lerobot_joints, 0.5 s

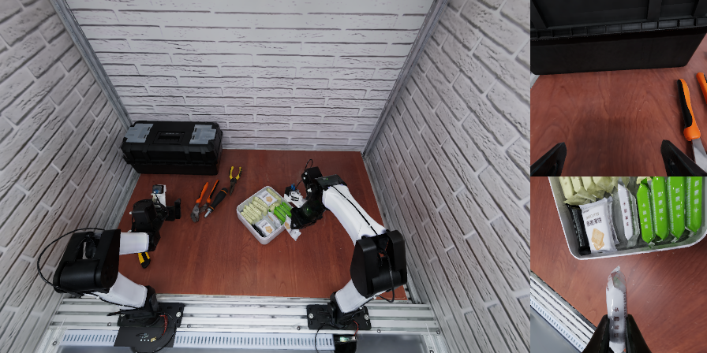R joints 16 91 74 -69 -22 -14, 265 -169 132, -6 38 -92, 47 -80 -36, 12. L joints 7 90 24 41 3 8, 394 336 74, 90 4 -43, 0 -100 -9, 89. Camera -114 -57 900, 61 0 -79, 1 -100 1
{"right_j1.pos": 15.6, "right_j2.pos": 91.0, "right_j3.pos": 73.9, "right_j4.pos": -69.5, "right_j5.pos": -22.1, "right_j6.pos": -13.7, "right_grip.pos": 14, "left_j1.pos": 6.7, "left_j2.pos": 90.2, "left_j3.pos": 24.4, "left_j4.pos": 40.8, "left_j5.pos": 3.0, "left_j6.pos": 7.9, "left_grip.pos": 100}

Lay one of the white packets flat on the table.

{"right_j1.pos": -6.2, "right_j2.pos": 94.6, "right_j3.pos": 48.8, "right_j4.pos": -68.4, "right_j5.pos": -43.8, "right_j6.pos": -39.6, "right_grip.pos": 13, "left_j1.pos": 6.7, "left_j2.pos": 90.2, "left_j3.pos": 24.4, "left_j4.pos": 40.8, "left_j5.pos": 3.0, "left_j6.pos": 7.9, "left_grip.pos": 100}
